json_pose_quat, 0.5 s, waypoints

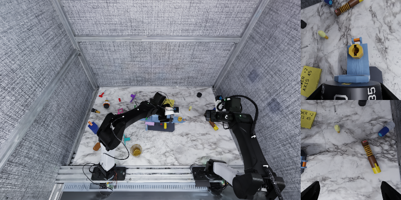R 286 -334 217, 60 -1 -80, -2 -100 0, 86. L 327 -85 147, 15 -71 -69, -96 7 -27, 74. Camera -132 55 878, 63 0 -78, 0 -100 0
{"right": {"position": [0.286, -0.334, 0.217], "rotation": [0.003, 0.949, -0.007, 0.315], "gripper": 0.086}, "left": {"position": [0.327, -0.085, 0.147], "rotation": [0.187, 0.586, -0.706, 0.349], "gripper": 0.074}}

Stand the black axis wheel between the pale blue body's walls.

{"left": {"position": [0.328, -0.085, 0.140], "rotation": [0.186, 0.588, -0.707, 0.346], "gripper": 0.059}}
